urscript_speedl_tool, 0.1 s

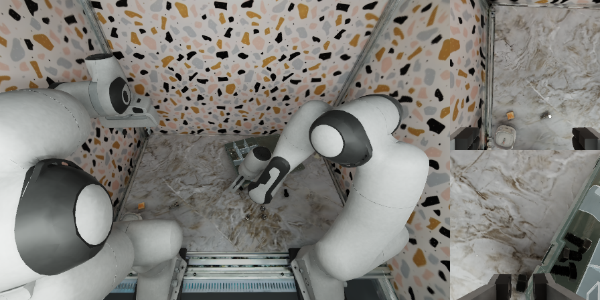R 88 816 492, -22 96 16, 61 0 79, 18. L -338 511 521, 0 100 0, 100 0 3, 78. Camera 894, 1 76 65, 100 -1 0

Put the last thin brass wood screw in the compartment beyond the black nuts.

speedl(in_tool([-0.069, -0.044, -0.008, -0.32, 0.22, 0.86]), a=5) # right
rq_move(192) # right
speedl(in_tool([0.000, 0.000, 0.000, 0.00, 0.00, 0.00]), a=5) # left
rq_move(0) # left
